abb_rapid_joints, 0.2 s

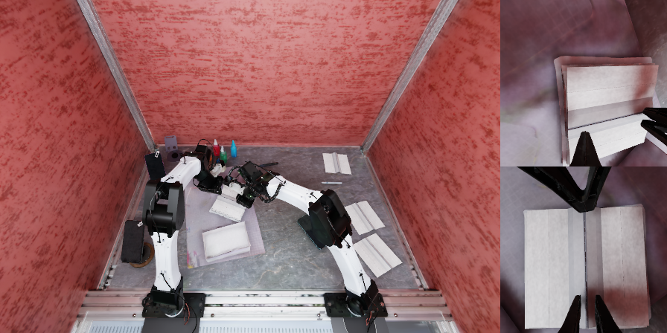R joints 43 132 107 -38 -13 -21, 382 95 49, 18 45 -87, 92 -39 -1, 11. L joints -8 123 97 -59 22 12, 418 184 57, 4 -38 -92, -36 -87 34, 0. Camera -118 62 891, 63 -1 -77, 0 -100 1
T_ROB_R: MoveAbsJ [43.1,131.7,107.2,-38.1,-12.5,-20.6], vmax, fine, tool0;
T_ROB_R: g_MoveTo 11.1;
T_ROB_L: MoveAbsJ [-7.5,122.5,97.1,-58.7,21.8,11.5], vmax, fine, tool0;
T_ROB_L: g_MoveTo 0.0;

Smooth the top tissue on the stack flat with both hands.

T_ROB_R: MoveAbsJ [43.1,132.0,106.4,-36.9,-12.5,-20.6], vmax, fine, tool0;
T_ROB_R: g_MoveTo 5.8;
T_ROB_L: MoveAbsJ [-7.5,123.9,95.5,-56.1,21.8,11.5], vmax, fine, tool0;
